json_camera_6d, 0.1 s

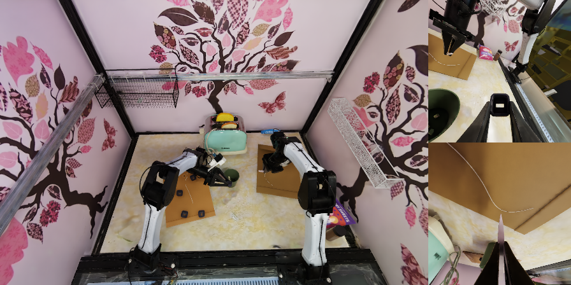R 270 148 954, -25 59 77, 31 80 -52, 9. L 54 184 837, 90 40 -16, -27 25 -93, 30. Camera 907, 0 -65 -76
{"right": {"position": [0.270, 0.148, 0.954], "rotation": [0.918, -0.106, 0.381, 0.306, 0.800, -0.516], "gripper": 0.009}, "left": {"position": [0.054, 0.184, 0.837], "rotation": [0.330, -0.883, -0.334, -0.273, 0.250, -0.929], "gripper": 0.030}}

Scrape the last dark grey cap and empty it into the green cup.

{"right": {"position": [0.245, 0.124, 0.925], "rotation": [0.842, 0.087, 0.533, 0.224, 0.842, -0.491], "gripper": 0.000}, "left": {"position": [0.056, 0.173, 0.855], "rotation": [0.254, -0.678, -0.689, -0.361, 0.595, -0.718], "gripper": 0.019}}
